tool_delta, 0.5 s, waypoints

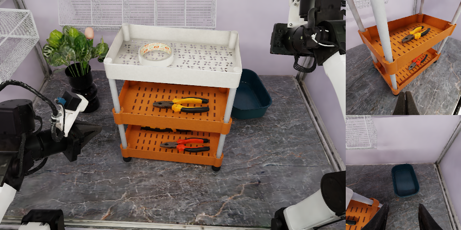R 281 362 612, 4 53 85, 100 4 -7, 40. L -189 511 442, 68 36 64, 68 0 -73, 0. Camera 768, 0 72 69, 100 -1 0

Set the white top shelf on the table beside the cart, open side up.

R516425443492499506499 L508511495494502502500
